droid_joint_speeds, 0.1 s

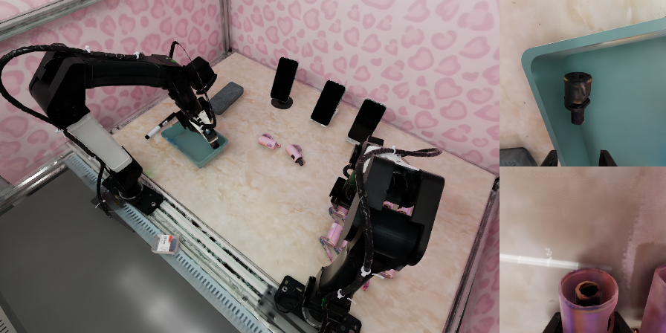R joints 9 97 57 -50 -1 8, 278 -260 22, 0 2 -100, 1 -100 -2, 31. L joints -14 81 54 -50 3 101, 273 232 81, 21 -9 -97, -89 39 -23, 28. Camera -169 -224 733, 49 31 -81, 53 -84 0

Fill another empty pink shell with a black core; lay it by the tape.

[0.00, 0.01, 0.02, -0.01, 0.01, -0.01, 1.00, 0.00, 0.00, 0.00, 0.00, 0.00, 0.00, 0.68]
